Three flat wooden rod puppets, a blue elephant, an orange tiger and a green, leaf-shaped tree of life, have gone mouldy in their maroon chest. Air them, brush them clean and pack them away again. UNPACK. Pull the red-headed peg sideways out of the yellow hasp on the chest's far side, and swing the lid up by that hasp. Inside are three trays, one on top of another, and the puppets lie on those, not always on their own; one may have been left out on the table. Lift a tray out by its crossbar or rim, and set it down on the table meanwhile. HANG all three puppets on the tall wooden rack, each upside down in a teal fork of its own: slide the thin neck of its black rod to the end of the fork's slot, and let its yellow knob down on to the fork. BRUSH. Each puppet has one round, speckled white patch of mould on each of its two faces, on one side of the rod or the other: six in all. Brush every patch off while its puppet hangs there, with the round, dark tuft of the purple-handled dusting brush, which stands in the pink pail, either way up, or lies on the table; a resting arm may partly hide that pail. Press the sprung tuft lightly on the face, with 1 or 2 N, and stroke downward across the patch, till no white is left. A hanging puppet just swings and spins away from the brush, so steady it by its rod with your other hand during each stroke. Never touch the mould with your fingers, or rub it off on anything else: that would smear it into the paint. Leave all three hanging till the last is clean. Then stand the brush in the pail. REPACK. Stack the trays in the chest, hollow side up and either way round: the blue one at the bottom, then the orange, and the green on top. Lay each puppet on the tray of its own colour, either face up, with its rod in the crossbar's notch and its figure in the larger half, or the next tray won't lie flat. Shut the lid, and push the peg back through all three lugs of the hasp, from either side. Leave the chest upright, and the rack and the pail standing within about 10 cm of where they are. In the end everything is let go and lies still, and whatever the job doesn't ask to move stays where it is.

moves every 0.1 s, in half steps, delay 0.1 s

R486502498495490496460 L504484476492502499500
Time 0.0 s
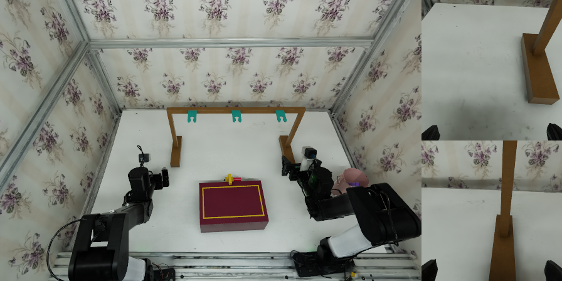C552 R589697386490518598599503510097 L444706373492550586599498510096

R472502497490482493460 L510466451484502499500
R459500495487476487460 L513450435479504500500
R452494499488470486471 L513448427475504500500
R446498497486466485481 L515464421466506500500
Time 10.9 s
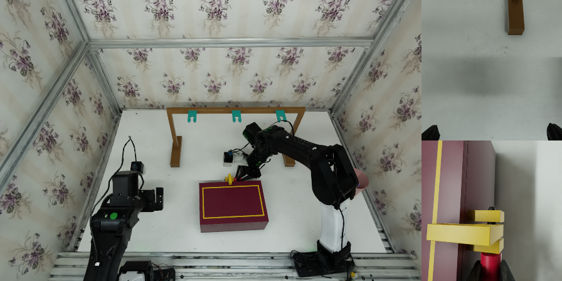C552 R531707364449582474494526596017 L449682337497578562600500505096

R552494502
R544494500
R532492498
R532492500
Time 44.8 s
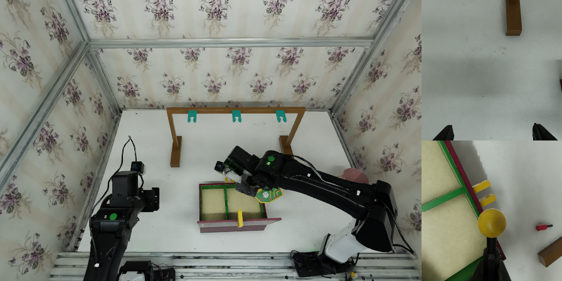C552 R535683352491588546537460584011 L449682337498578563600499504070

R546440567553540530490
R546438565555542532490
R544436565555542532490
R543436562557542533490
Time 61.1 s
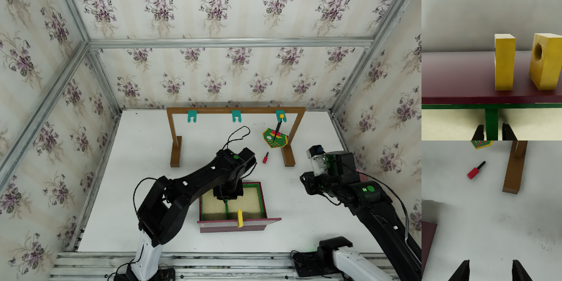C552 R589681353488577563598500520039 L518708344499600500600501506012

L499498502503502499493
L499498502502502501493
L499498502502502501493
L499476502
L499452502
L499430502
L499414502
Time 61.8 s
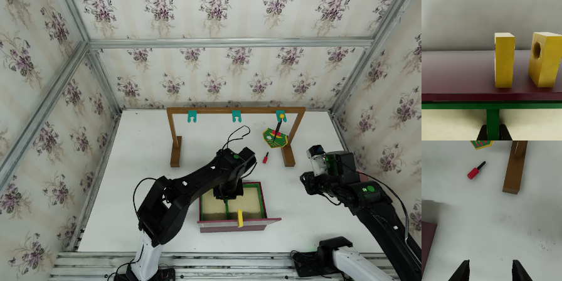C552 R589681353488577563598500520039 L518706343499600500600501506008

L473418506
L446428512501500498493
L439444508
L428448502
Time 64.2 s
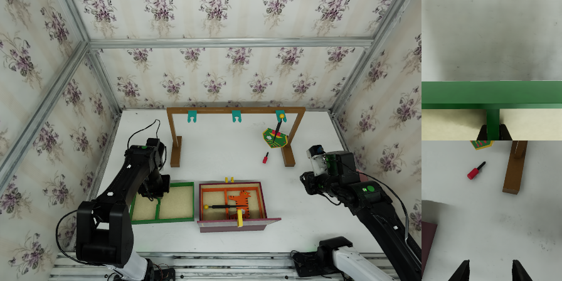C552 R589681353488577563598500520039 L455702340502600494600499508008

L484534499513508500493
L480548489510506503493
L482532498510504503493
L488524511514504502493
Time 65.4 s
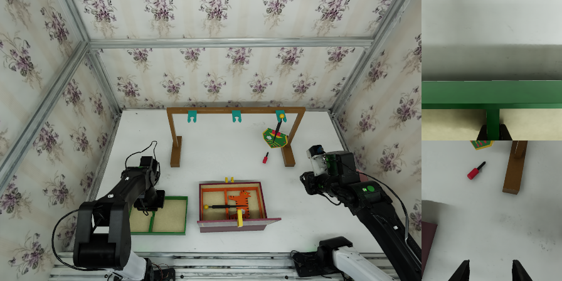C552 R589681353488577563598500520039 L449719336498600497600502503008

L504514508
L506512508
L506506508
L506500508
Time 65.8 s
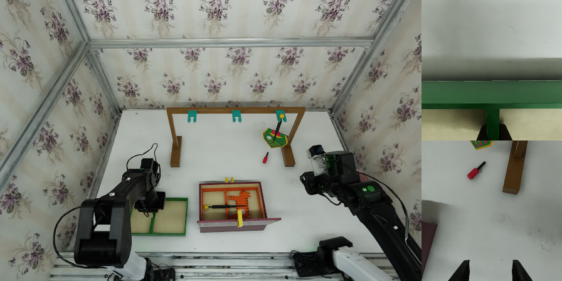C552 R589681353488577563598500520039 L449722336498600497600502502008

L506498508
L504498506
L504498506
L505496504
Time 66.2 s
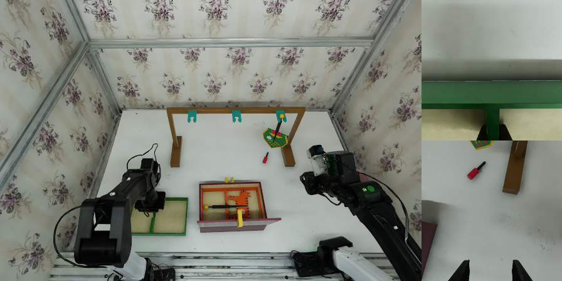C552 R589681353488577563598500520039 L449722336498600498600502502008

L505496504
L503496503
L503496503
L503496503
L503496503
L503496503
L501498503
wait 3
R477504495495484496500 L501500498500498500531
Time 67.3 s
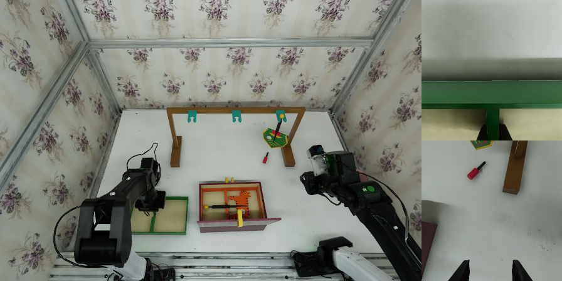C552 R589681353488577563598500520039 L449722337499600499600501502008

R454508492492470491500 L500500500500498500531
R441510487491462489500 L500470500502500501522
R440516483487460487500 L500440500
R455516483487468487500 L500428500
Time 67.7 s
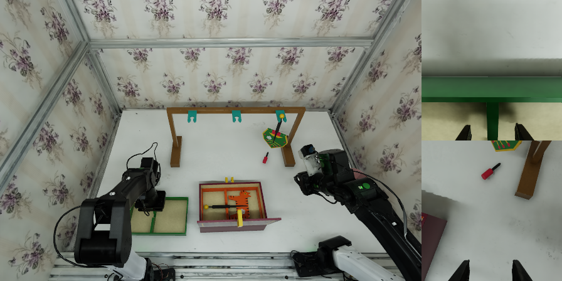C552 R582681353482578560594497533039 L449720337499600498600501503038

R452514480487466487500 L499418497519500500500
R444516478488460486500 L499420489531500502500
R435518475486456485500 L499420485540500500500
R433518474484454484500 L499426485544500501500
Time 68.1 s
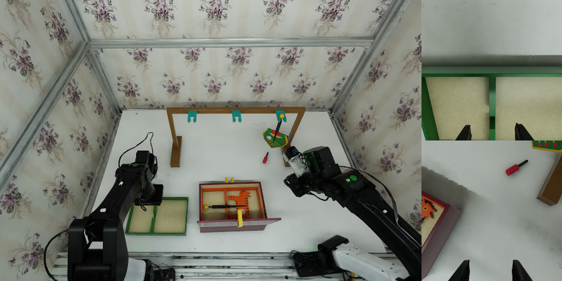C552 R573684352476583551586494550039 L449707339499599511600501503038

R433518474485454482500 L497436489544500501500
R435520473485452482500 L498442493544500501500
R434520470485452482500 L498440499547498503500
R436522469485452482500 L496436505550498501500
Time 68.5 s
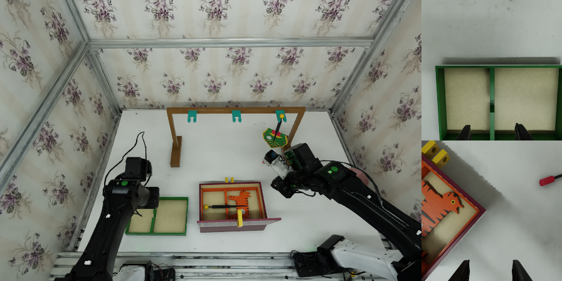C552 R561685350472587540571491570039 L450695336498594534600501503038

R435522466485452482500 L496434507552498502500
R436524465485452482500 L496432511554500503500
R434524464485450482500 L496456513539500502500
R436526465485450481500 L495476515525500502500
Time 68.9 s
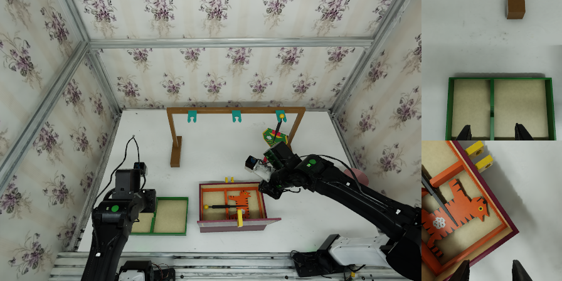C552 R549688348470591528552491585039 L450684335498583556600500503038

R436526463485450481500 L496492518512498502500
R437526461483450480500 L494502517506498500500
R443526461485454481500 L495502515506498500500
R455526462485458482500 L495498515508500501500
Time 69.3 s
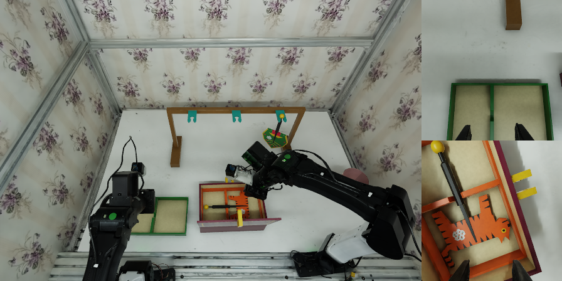C552 R536690346471594517529492595039 L450682335498580560600500503038

R469524465487464483500 L496498511508500501500
R486518470488474486500 L497496510506500502500
R490516472487478487500 L500496506
R495518471487480487500 L499498502
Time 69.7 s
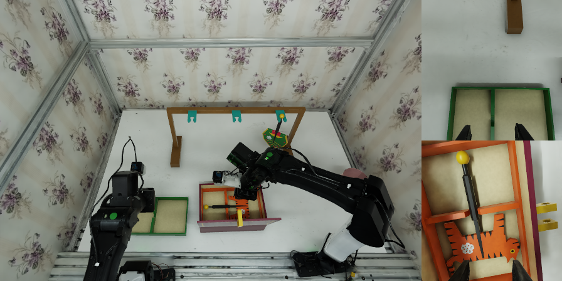C552 R528692344473596510513493599039 L449682336498578562600500504038

R492520472487482487500
R495520471489482488500
R497518472489484488500
R496516473489484488500
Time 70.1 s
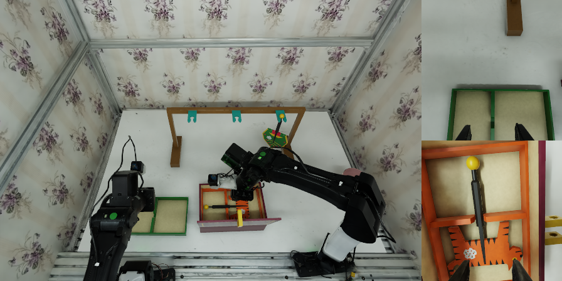C552 R525693343475596507506494600039 L449682337498578563600500504038

R495516475489484488500
R500518475489486488500
R506516475489490490500
R512514476489492490500
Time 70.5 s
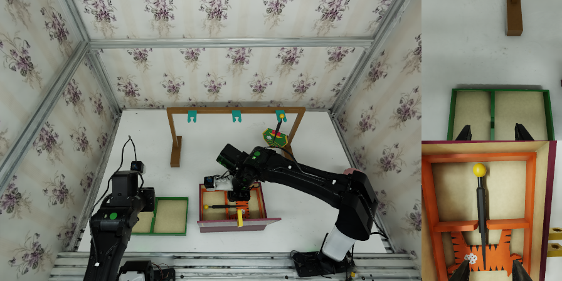C552 R523694342476597505500495600039 L449682337498578563600500504038

R511512478490494491500
R512512481490496491500
R512514481490496491500
R512512483492496493500
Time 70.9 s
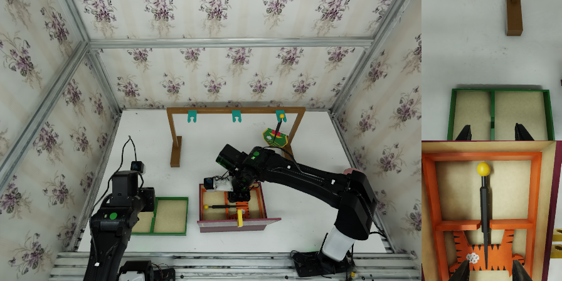C552 R523694341477597503498496600039 L449682337498578563600500504038

R506508487495498496500
R504504493
R503502497
R503502499
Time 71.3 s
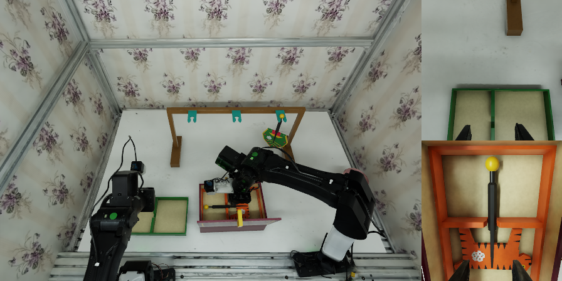C552 R524695339479598500497499600039 L449682337498578563600500504038

hold
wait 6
R479520500502500494500
R454540498504498489500
R447544502504498487500
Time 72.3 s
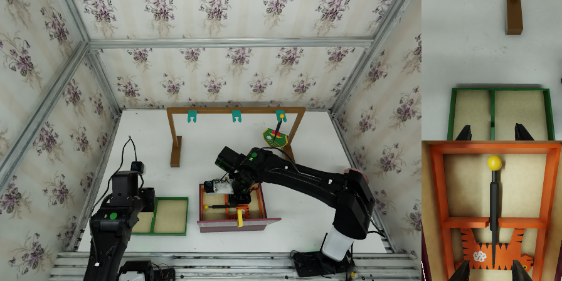C552 R523697338481598499496500600039 L449682337498578562600500504038

R444542509507502490500
R453530516510504495500
R456524519511506497500
R467514517509504499500
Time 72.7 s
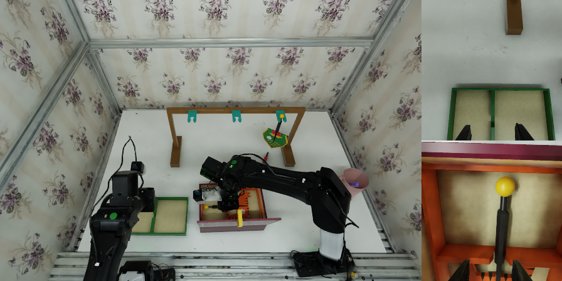C552 R516705337488599498494501600039 L449682337498578562600500504038

R475514517508504501500
R482514517508504501500
R482516515508504502500
R485516514506504502500
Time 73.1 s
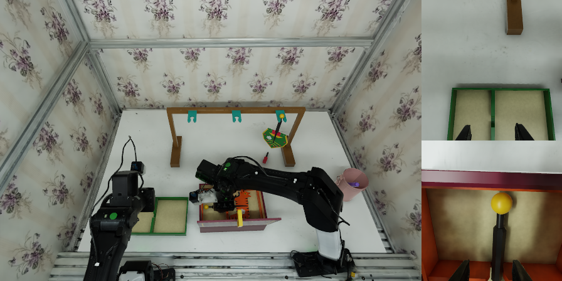C552 R513708337489599500494499600039 L449682337498578562600500504038

R490516511506504500500
R493520510
R495526509
R498528508
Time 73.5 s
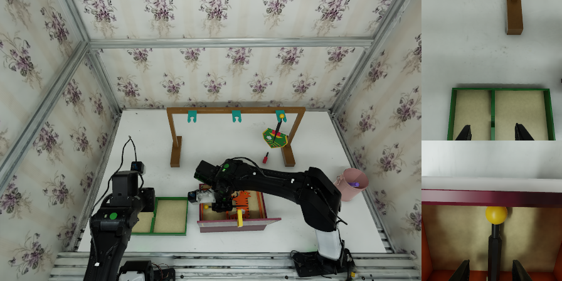C552 R512710338488599501494498600039 L449682337498578562600500504038

R498526508
R498518508
R498512508
R498508506
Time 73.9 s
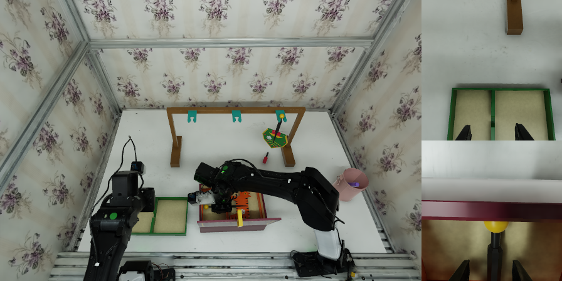C552 R512712338488599501495498600039 L449682337498578562600500504038

R500508506
R500508506
R500508506
R501508504
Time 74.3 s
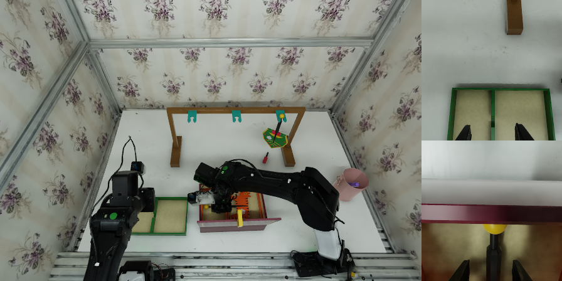C552 R511712338488599502495497600039 L449682337498578562600500504038

R501506503
hold
hold
hold
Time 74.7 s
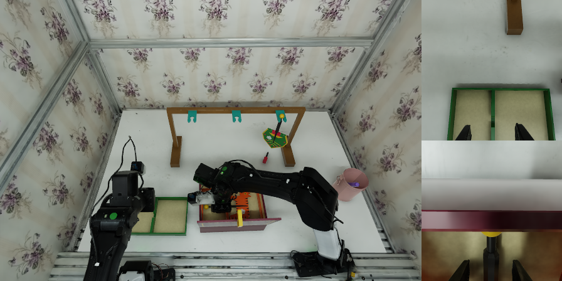C552 R512713339489599503496496600039 L449682337498578562600500504038

hold
R498500499497498501462
R498500499497498501462
R498500499499498502484
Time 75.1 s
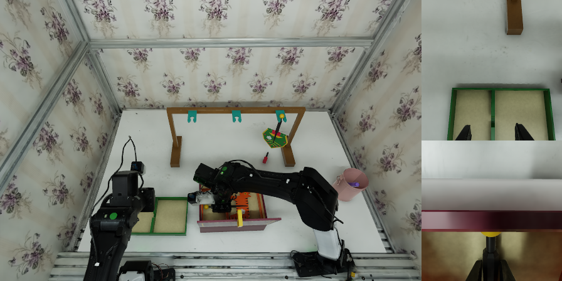C552 R512713339489599503496496600014 L449682337498578562600500504038

R498500499499500502490
R498500499499500502490
R500500500499500502490
R500468500
R498438499
R498408499
R496386501
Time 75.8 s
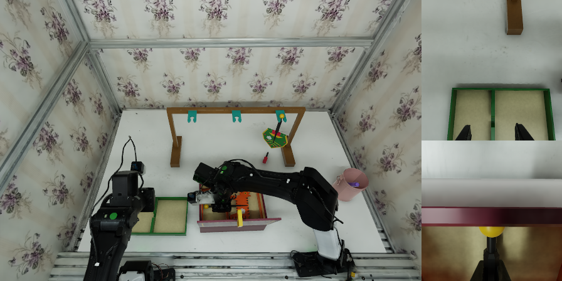C552 R511711339489599503496497600012 L449682337498578562600500504038

R506378508506506506490
R517374514514512509490
R524382524522522516490
R526388536531530522490
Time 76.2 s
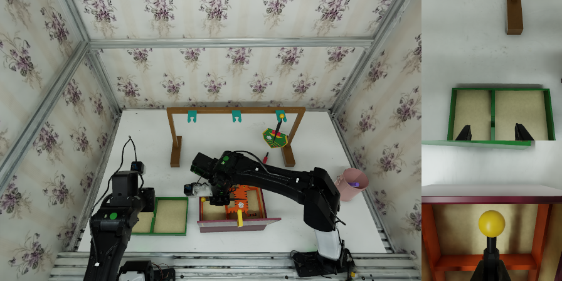C552 R509698340486599506498494600012 L449682337498578562600500504038

R524400548536534526490
R525414554538538527490
R518424561539540529490
R515426564540540534490
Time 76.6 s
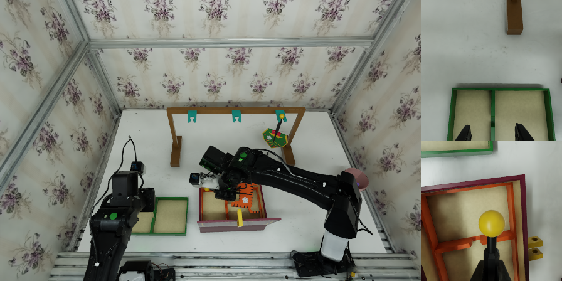C552 R513686344478595521511482598012 L449682337498578562600500504038

R512424567541540536490
R510418568542540539490
R507416570543540541490
R507416570545540542490
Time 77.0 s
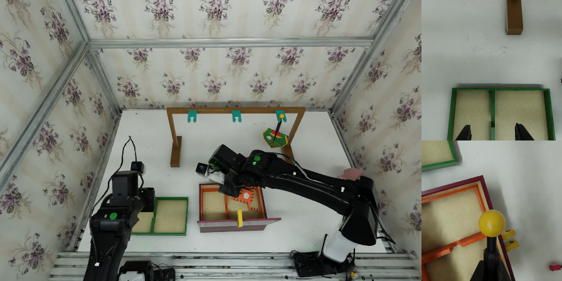C552 R516681349472588538529470591012 L449682337498578562600500504038

R509414570547540543490
R509412570547540543490
R509408570547540544490
R511406569548540547490
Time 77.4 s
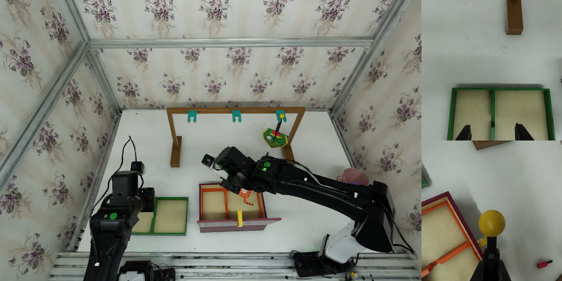C552 R517677356468576557546460579012 L449682337498578562600500504038

R514406568548542547490
R516406566548542547490
R516406566547544549490
R520408563547544551490
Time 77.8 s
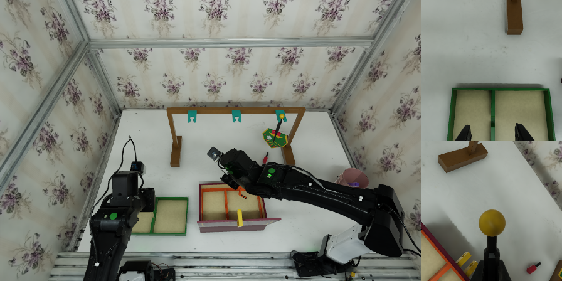C552 R519673362468560573562455564012 L449682337498578562600500504038

R522410562547544551490
R523412560548546553490
R525412559548546553490
R526416557548546553490
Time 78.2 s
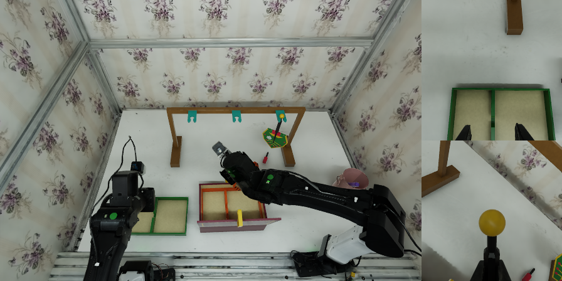C552 R520670369473543586577456546012 L449682337498578562600500504038

R526428555546546553490
R527440553544546552490
R530448550544548554490
R531450546543546556490
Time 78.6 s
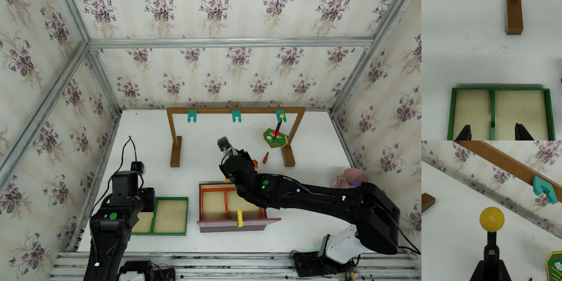C552 R521668375483523596590463525012 L449682337498578562600500504038

R536454537541546555490
R540452532541546555490
R536456533540542557490
R540460534536540552490
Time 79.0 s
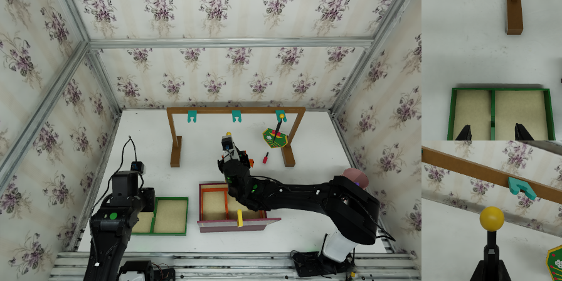C552 R523669380498507600597476504011 L449682337498578562600500504038

R541462530530534543490
R536456526522526535490
R528452524518518529490
R520454523514512523490
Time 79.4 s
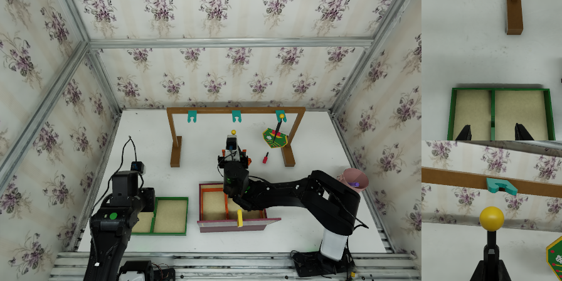C552 R526671384510497599599489490011 L449682337498578562600500504038

R513458525513510519490
R509464524510508516490
R507468525510506514490
R508468521508506513490
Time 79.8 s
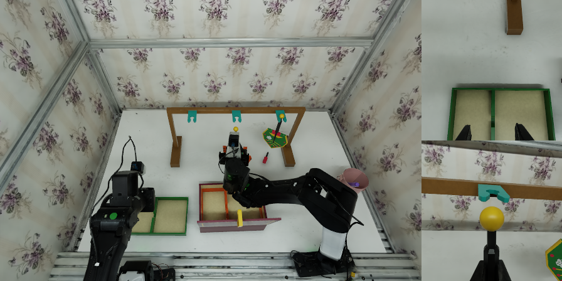C552 R527670387513496599599493487011 L449682337498578562600500504038

R507466517508506513490
R505464510508504513490
R504464508508504513490
R504466508508504513490
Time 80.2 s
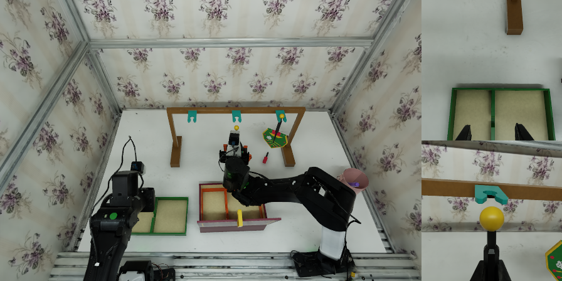C552 R527670388514495599599493486011 L449682337498578562600500504038

R504466508508504513490
R504472506507504511490
R507482504504504508490
R506492502
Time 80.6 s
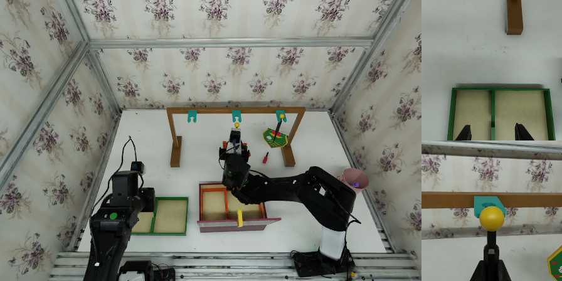C552 R527667389515493599599498485011 L449682337498578562600500504038

R504496501
R503496499
hold
hold
hold
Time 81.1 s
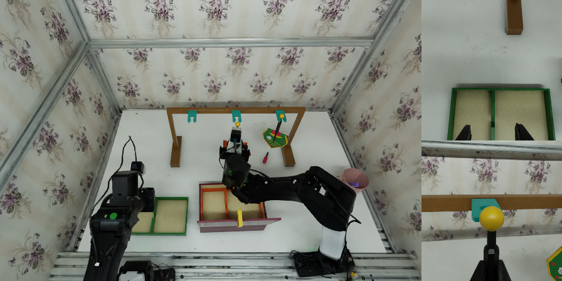C552 R528666390516493598599499484011 L449682337498578562600500504038

hold
R500498506
R501500515
R501502521
R501506523
R496512520
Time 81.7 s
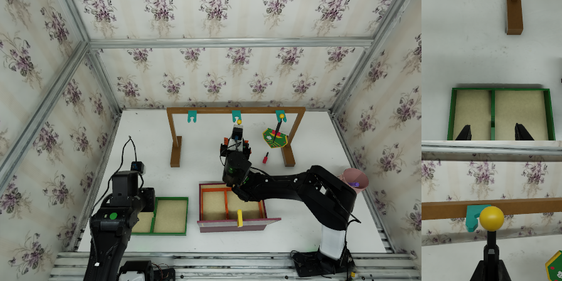C552 R529664391518492598598501482011 L449682337498578562600500504038

R492520518497494495490
R491524520496494492490
R491524520496494492490
R491520516497494495490
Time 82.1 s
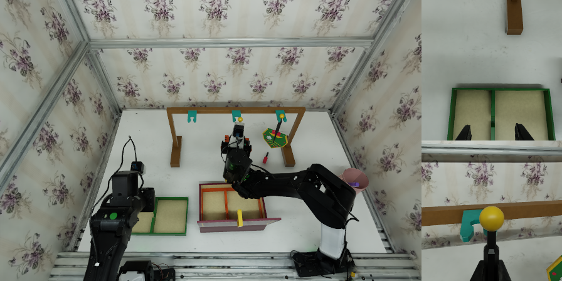C552 R530664394518492598598501482011 L449682337498578562600500504038

R489518509497494495490
R489518509497494495490
R489518509497494495490
R489518509497494495490
R489518509497494495490
R489518509497494495490
R489518509497494495490
R489518507497494495490
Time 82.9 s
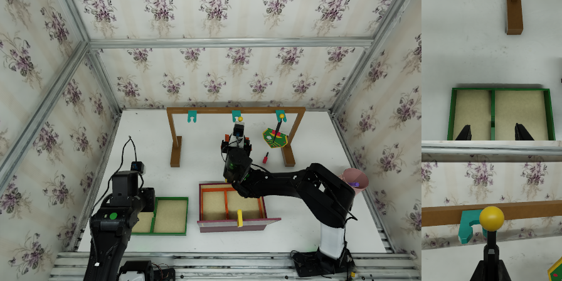C552 R530664394519492598598502482011 L449682337498578562600500504038

R489516507496494494490
R489512503496494492490
R488508498496494492490
R487506494496496492490
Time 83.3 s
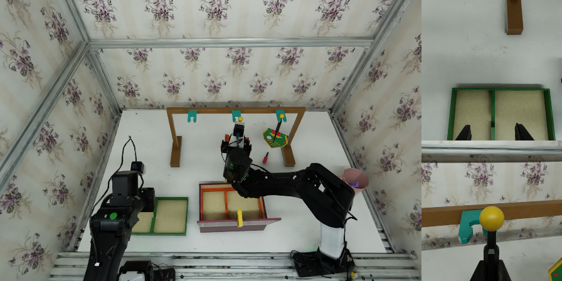C552 R530664394519492598598502482011 L449682337498578562600500504038

R487506489496496492490
R488508486496494492490
R489512482496496492490
R492514479496496492490
R492514479496496492490
R496514480496498492490
R499512485497498495490
R500510485497498495490
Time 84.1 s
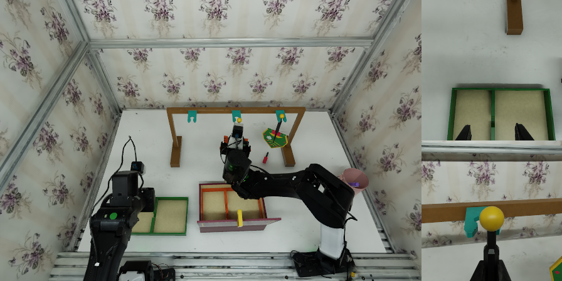C552 R529665393517492598598501483011 L449682337498578562600500504038

R500510485497498495490
R500510485
R500504487
R501496492
R501492496
